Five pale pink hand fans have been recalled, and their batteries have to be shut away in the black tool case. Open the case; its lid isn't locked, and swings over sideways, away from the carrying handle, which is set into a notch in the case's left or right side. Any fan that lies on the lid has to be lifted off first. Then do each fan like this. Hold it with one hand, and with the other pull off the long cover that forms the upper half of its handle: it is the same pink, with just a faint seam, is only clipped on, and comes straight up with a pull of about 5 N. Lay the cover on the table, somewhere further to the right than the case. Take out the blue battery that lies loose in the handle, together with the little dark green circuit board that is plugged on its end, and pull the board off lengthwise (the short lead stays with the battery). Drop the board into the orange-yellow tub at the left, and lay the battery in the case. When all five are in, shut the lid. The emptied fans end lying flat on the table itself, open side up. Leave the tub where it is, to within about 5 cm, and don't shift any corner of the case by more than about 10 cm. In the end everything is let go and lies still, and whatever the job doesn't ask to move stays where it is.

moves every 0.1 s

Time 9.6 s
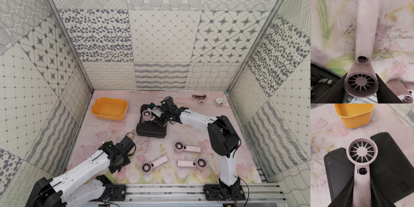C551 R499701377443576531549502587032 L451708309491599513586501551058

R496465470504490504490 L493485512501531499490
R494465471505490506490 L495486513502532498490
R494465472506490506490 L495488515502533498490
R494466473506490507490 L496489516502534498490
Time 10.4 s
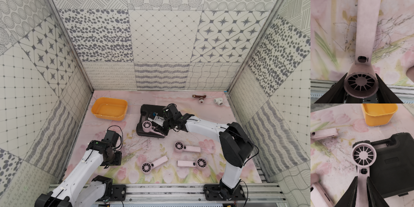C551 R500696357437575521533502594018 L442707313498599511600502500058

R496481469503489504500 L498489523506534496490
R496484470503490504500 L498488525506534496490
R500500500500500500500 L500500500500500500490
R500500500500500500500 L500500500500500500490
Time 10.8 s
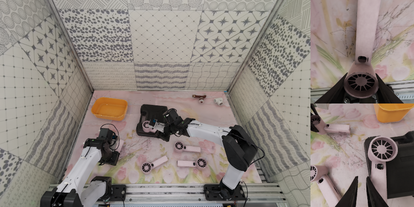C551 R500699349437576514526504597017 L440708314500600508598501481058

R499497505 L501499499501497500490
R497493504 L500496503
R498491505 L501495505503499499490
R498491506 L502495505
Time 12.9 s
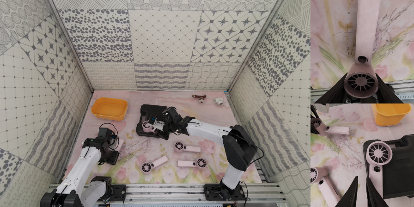C551 R499694351435575516526502597017 L438707316501599510597501477058

R505474507501504501500 L494494512501528498490
R508487513500505501500 L495496512501531497490
R510499519499506500500 L496498513501533497490
R509513519499506500533 L497499514501534497490
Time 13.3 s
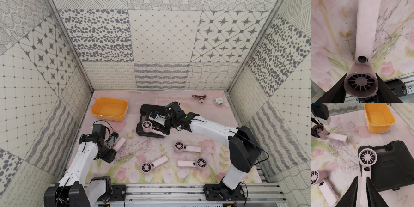C551 R501687356434572522531500595024 L435705319505599509589500454058

R505522518500506501533 L497499515502534497490
R499532511500505500518 L497502515503534496490
R497544505498503499500 L497504515503534496490
R497550501497502498500 L499508513503534496490
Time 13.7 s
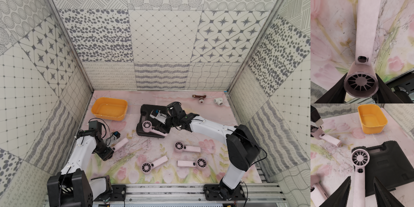C551 R501690361433569527535498593048 L432705324508599508573499431058

R498548499497501498500 L500510512503533495490
R498537499497501498500 L502508508503525496490
R499526499 L503510506502525495490
R499520498 L505511505503526495490
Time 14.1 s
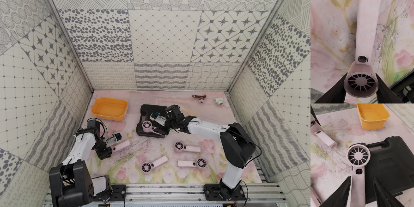C551 R501696362434569528536498593048 L431708326511599507554500416058

R500520497497500498500 L505511503501521495490
R501521496497500498500 L506511501501515496490
R501521495496500497500 L507511499501509496490
R502520494496500497500 L507513497500506495490
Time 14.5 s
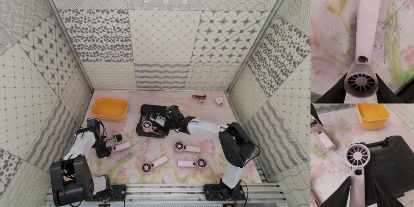C551 R500698362434570527537498593048 L431710329512599509543503410058

R502514495497500498500 L508516493498505495490
R501509496 L508517492497504495490
R501506497 L508517491497503495490
L507514492497503495490
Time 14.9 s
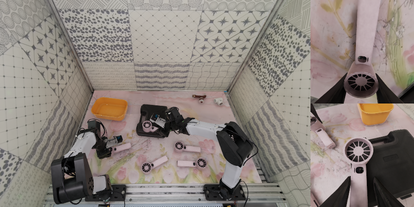C551 R501702361435572526537500593049 L431712329512599509541503409058

R498498499 L507511492497503495490
R498497499 L508509492497502495490
R498497500 L508508491497502495490
R499497500 L508508490497502495490
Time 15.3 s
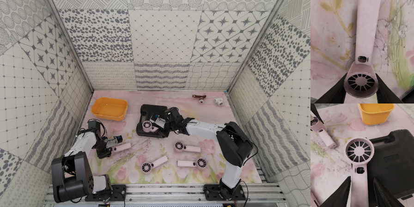C551 R501702361435572526537500593049 L431713329512599509540503409058

R499497501501500500467 L508508490497502495521
R499497501501500500467 L507506491497502495521
R500497501501500500482 L505504494498501497517
R500498501500500500485 L503503495
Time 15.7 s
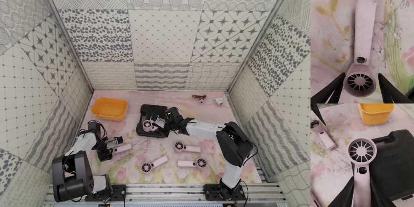C551 R501702360435572526537500593032 L432715328517598508539501408077

R500498501500500500485 L501502496
R500498501500500500485 L500501498
R500498501
R500498501
R500498501
R500498501
R500498501
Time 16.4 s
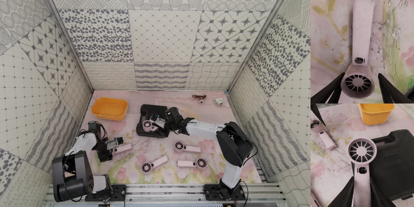C551 R501702360435572526537500593032 L433715327517598507539500408077

R500498501
hold
R500498501
R500498501
R500498501
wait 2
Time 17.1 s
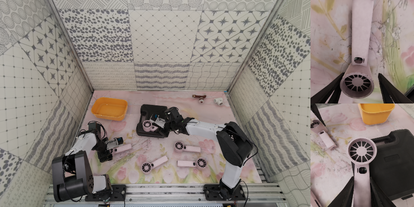C551 R501702360435572525537500593032 L432715327517598507539500408078

hold
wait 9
R499488500 L500490500
R499476500 L500480500
R499467491501497501490 L499465501
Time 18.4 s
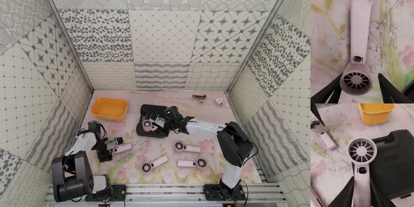C551 R501699360436573525537501593032 L432713327517598505539498408078

R499460482502494502490 L499454503
R498469468501490501490 L504455510502501496500
R495481457501487501490 L510462515502502490500
R493498451500484500490 L516470522502503486500
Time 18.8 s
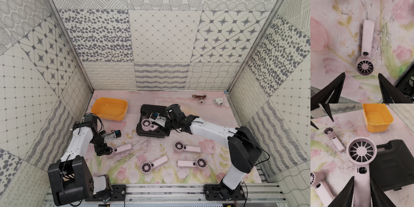C551 R500689354433571523530498595032 L432700332519598509539501408078

R496512448498484499490 L520474527502504483500
R499528456498484499490 L522477532504505482460
R499536465498484500490 L524479535505505481460
R498540477500484501490 L525483537506505481460
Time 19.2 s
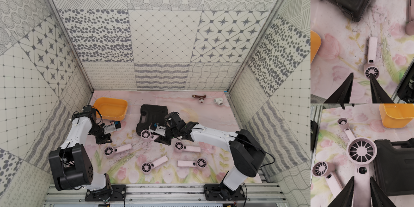C551 R501696342433573512517500598032 L436694342533594510537497407034

R495541486501484502490 L526485539507505481461
R494547491501486502490 L527488541507506481470
R496552492500489502490 L527489543508506481494
R498548493500492502490 L526490546509506481500
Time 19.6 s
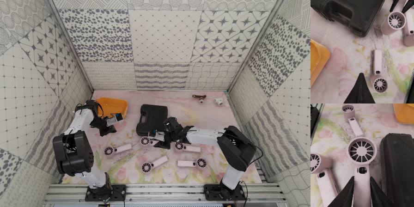C551 R499710339432573504506500600032 L442693353548587510533493406000

R498541495500494503490 L526490546510505481500
R498525497501496503490 L526490547510505480500
R498514497501497503490 L526490546511505480500
R499508496500497503490 L526489547511505480500
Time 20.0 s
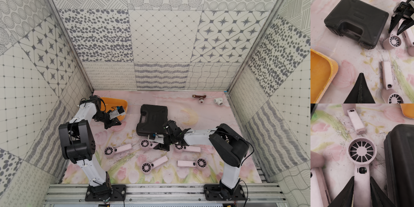C551 R498715340431572504505498600032 L448693366561578512530492405000

R500508494499497502490 L527489546510505480500
R502510493498497500490 L527488547510505480500
R503511492497498500490 L526488546510505480500
R504511493497498499519 L526488544510505480500
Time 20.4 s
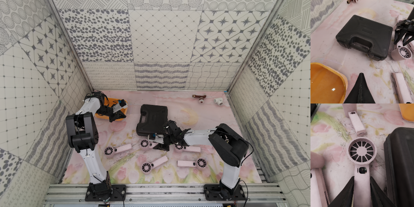C551 R498716339430571503503498600033 L454693380573567514525493403000

R503509494498499499519 L525488543509505480500
R502504497499499500515 L526489543509505480500
R502504498 L526491543509505479500
R503505498 L520491528507503484500
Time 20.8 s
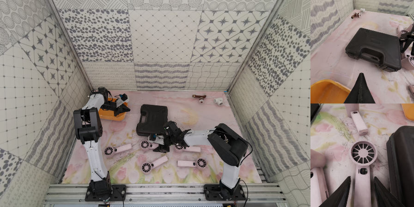C551 R498717339429570502502499600049 L459693393583554515521496402000

R503504499 L518492526506503484500
R503504499 L517491524505503485500
R503503499 L517492528506503485500
R502503499 L515495518503503488500
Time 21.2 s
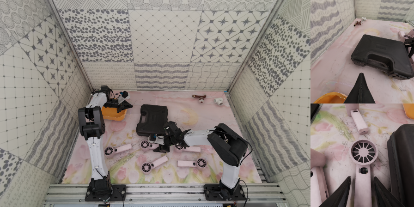C551 R498717338429570502502499600049 L462694400588545516519498402000

R502502500 L513495514503502489500
R501501500 L511493513503502490500
L511493514504502490500
L511495513503502491500
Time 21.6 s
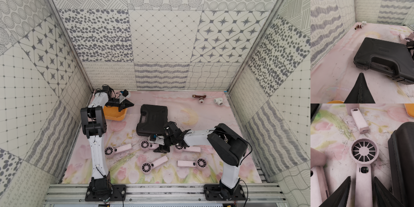C551 R499718338429571501502500600049 L464694404590540515518498402000

L511497511503502491500
L510496511503502492500
L510496511503502492500
L509496511503502492500
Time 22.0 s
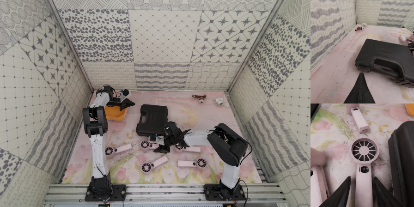C551 R499718338430571501502500600049 L465695406592537515517497402000

L508495507503502493500
L507495505502502494500
L507495503502502495500
L506494503502502495500
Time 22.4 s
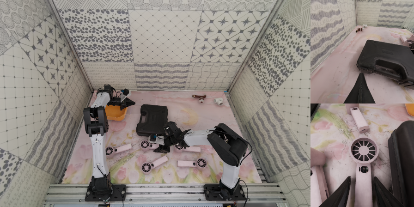C551 R499718338430571501502500600049 L466694408592535515517498401000

L506496502502502495500
L506496501502501495500
L506497500501501496500
L504498500
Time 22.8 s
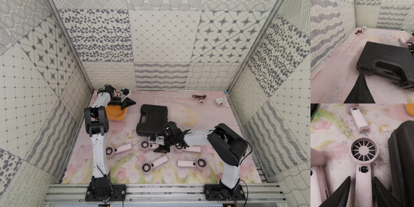C551 R499718338430571501502500600049 L467694408594532514516498401000

L502498500
hold
hold
hold
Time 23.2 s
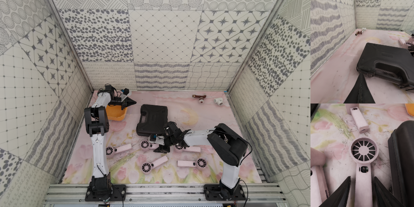C551 R499718338430571501502500600049 L468693408594531514515499401000

hold
hold
hold
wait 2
R500490500
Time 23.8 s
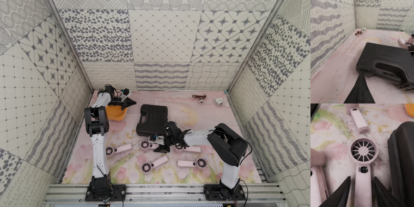C551 R499718338430571502502500600049 L468694408594531514515498401000

R500480500
R500466500
R501452500
R499446504501501500500
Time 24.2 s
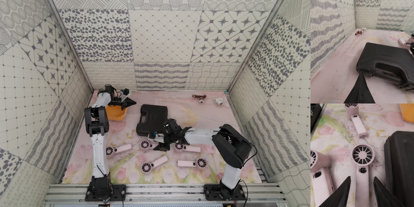C551 R498709339430571502502500600049 L468694408594531514515498401000

R498449507500502498500
R498457508499503496540
R501463507498503494540
R502464507497503494522
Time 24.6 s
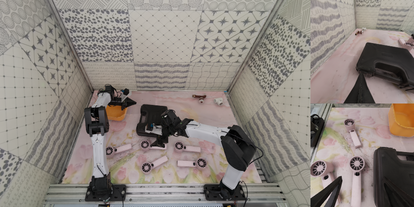C551 R495695344431572504504498600088 L468694408594531514515498401000

R501462509497503494500
R499466513497504494500
R498474516496504494500
R496494521495504492500
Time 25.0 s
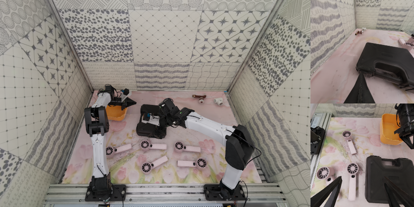C551 R491680351431572507506495600089 L468694408594531514515498401000

R495509526494504491500
R495520525494504491500
R496522522495503493500
R498520516496502494500
